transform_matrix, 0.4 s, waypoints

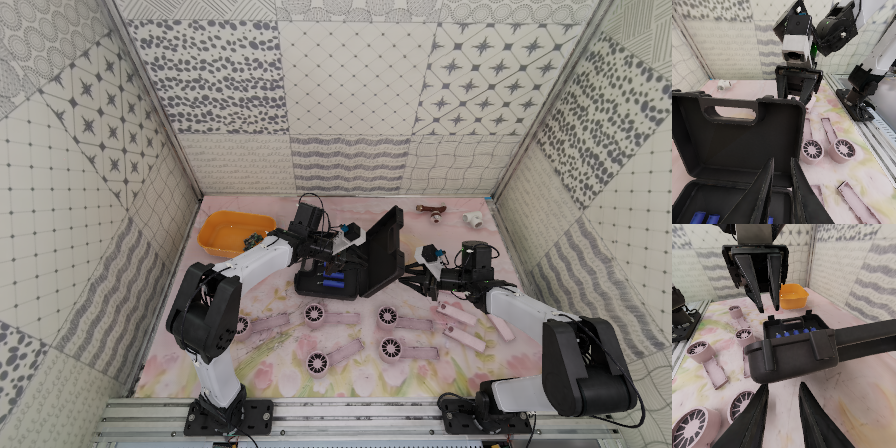R 305 -133 156, 31 89 -32, 94 -34 -3, 29. L 323 -15 195, -7 -92 -38, -100 6 3, 21. Camera -120 62 886, 64 -1 -77, -1 -100 1
right matrix: 0.135 0.941 0.310 0.305 0.294 -0.337 0.894 -0.133 0.946 -0.029 -0.322 0.156; gripper: 0.029
left matrix: -0.001 -0.998 -0.069 0.323 -0.378 0.064 -0.924 -0.015 0.926 0.025 -0.377 0.195; gripper: 0.021

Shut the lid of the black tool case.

right matrix: 0.102 0.955 0.277 0.320 0.302 -0.295 0.907 -0.088 0.948 -0.009 -0.318 0.191; gripper: 0.030
left matrix: 0.007 -1.000 -0.027 0.358 -0.344 0.023 -0.939 0.021 0.939 0.016 -0.344 0.203; gripper: 0.022
